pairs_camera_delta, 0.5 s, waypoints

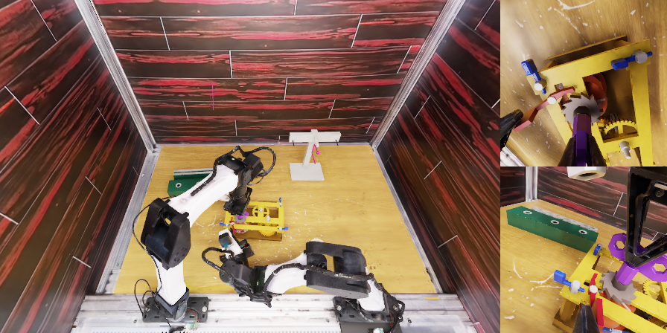R -64 236 817, -28 -62 73, 91 -41 0, 0. L -39 157 832, 0 63 78, 35 -73 59, 6. Camera 885, -1 -63 -77

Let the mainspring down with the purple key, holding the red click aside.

L: position x=+3 y=+1 z=+0 rotation rx=-0.2 ry=-1.0 rz=-2.3 grip=-6
